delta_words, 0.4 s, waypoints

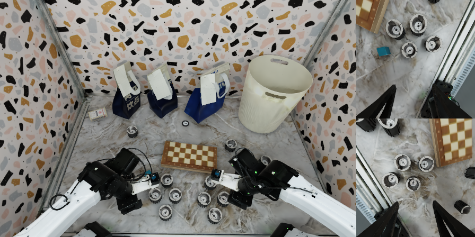R 209 745 269, -20 96 18, 38 -10 92, 70. L -135 745 249, 25 96 10, 36 1 -93, 70. Camera 868, 1 78 63, 100 -2 0

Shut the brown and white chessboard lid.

R right 13 down 1 near 18 tipnear 4 ccw 1 tipleft 2 open 1 L right 0 tipaway 1 open 1
